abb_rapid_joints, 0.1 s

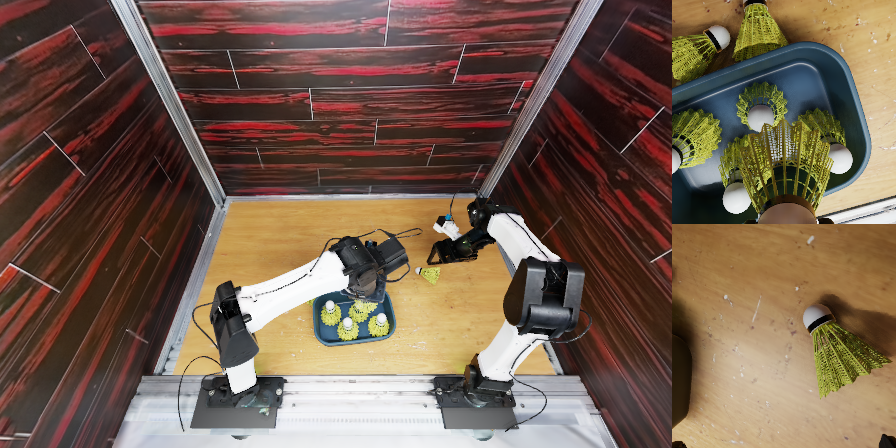R joints -7 102 82 -69 -26 -24, 338 -268 139, 6 43 -90, 32 -86 -40, 86. L joints -63 103 101 -75 -8 -48, 200 -20 207, 22 -12 -97, -23 -97 7, 24. Camera -118 45 884, 63 2 -77, 0 -100 -2
T_ROB_R: MoveAbsJ [-7.2,102.0,82.4,-68.7,-26.4,-23.6], vmax, fine, tool0;
T_ROB_R: g_MoveTo 85.5;
T_ROB_L: MoveAbsJ [-62.8,103.0,101.3,-75.5,-8.0,-48.5], vmax, fine, tool0;
T_ROB_L: g_MoveTo 24.1;

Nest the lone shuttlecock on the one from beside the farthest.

T_ROB_R: MoveAbsJ [-7.9,97.5,75.1,-58.6,-19.4,-52.1], vmax, fine, tool0;
T_ROB_R: g_MoveTo 86.3;
T_ROB_L: MoveAbsJ [-63.1,103.5,101.5,-81.1,-8.8,-48.6], vmax, fine, tool0;
T_ROB_L: g_MoveTo 18.0;
